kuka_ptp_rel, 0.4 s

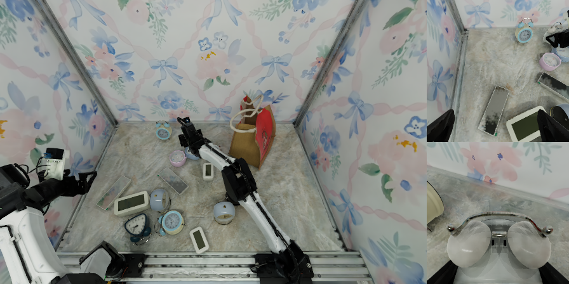R joints 37 159 139 -15 15 8, 597 84 55, 79 26 -55, 33 -94 4, 78. L joints 47 55 59 -53 39 36, 243 410 260, 80 -5 -59, -7 -100 0, 91. Camera -46 -48 796, 63 0 -78, 0 -100 0

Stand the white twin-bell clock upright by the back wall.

R: PTP_REL {A1 -0.02, A2 0.98, A3 0.16, A4 0.10, A5 0.06, A6 -0.08}
R: GRIP(57.7)
L: GRIP(91.8)
